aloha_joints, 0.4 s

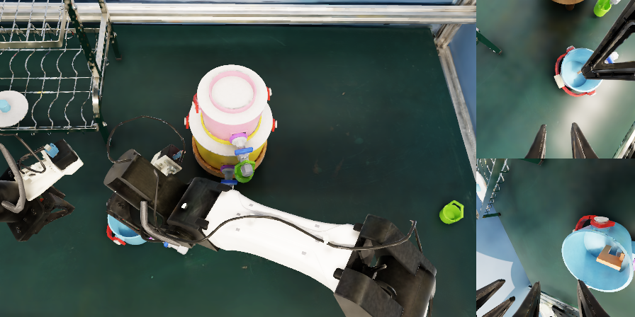R joints 61 114 87 -23 -3 87, 256 158 126, 28 58 -77, -34 -69 -64, 38. L joints 6 73 56 -59 29 55, 255 251 154, 26 -46 -85, -80 -59 7, 25. Camera -4 4 866, 43 -6 -90, -3 -100 5
[0.113, 1.275, 0.983, -1.035, 0.512, 0.965, 0.27, 1.067, 1.989, 1.516, -0.397, -0.044, 1.527, 0.40]

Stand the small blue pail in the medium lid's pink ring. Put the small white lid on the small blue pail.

[0.179, 1.321, 0.965, -0.848, 0.464, 0.815, 0.40, 1.052, 1.992, 1.534, -0.444, -0.090, 1.289, 0.25]
